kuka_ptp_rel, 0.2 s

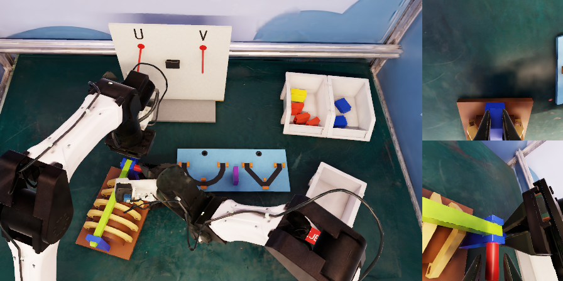R joints 55 116 62 32 9 -48, 333 125 91, 64 65 -41, 67 -21 71, 23. L joints -20 124 105 -69 0 -4, 391 153 70, 0 0 -100, -29 -96 0, 14. Camera -2 -3 859, 48 -4 -88, -2 -100 3

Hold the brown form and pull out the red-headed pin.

R: PTP_REL {A1 0.02, A2 0.05, A3 -0.02, A4 0.02, A5 0.03, A6 0.07}
R: GRIP(22.1)
L: PTP_REL {A1 -0.45, A2 -0.02, A3 -0.02, A4 0.08, A5 -0.09, A6 0.02}
L: GRIP(0.0)
